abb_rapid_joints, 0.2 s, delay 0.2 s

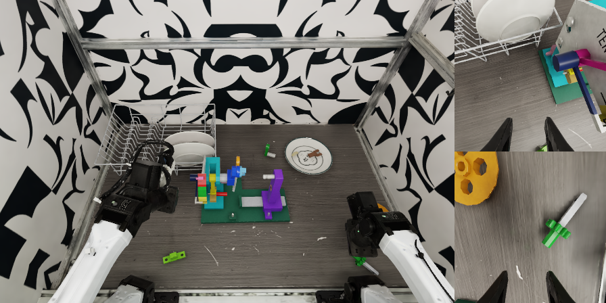R joints 4 52 38 -66 13 97, 156 -335 95, 18 -23 -96, -98 7 -20, 41. L joints -15 55 55 -48 -1 0, 262 233 212, 62 -17 -77, -26 -97 0, 33. Camera -125 73 887, 63 -2 -78, -1 -100 1
T_ROB_R: MoveAbsJ [3.7,52.3,37.9,-65.8,13.1,97.5], vmax, fine, tool0;
T_ROB_R: g_MoveTo 40.6;
T_ROB_L: MoveAbsJ [-14.5,55.4,55.4,-48.3,-1.1,0.0], vmax, fine, tool0;
T_ROB_L: g_MoveTo 33.1;

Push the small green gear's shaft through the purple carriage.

T_ROB_R: MoveAbsJ [-37.8,55.8,37.2,-68.3,-6.0,82.1], vmax, fine, tool0;
T_ROB_R: g_MoveTo 39.6;
T_ROB_L: g_MoveTo 33.2;
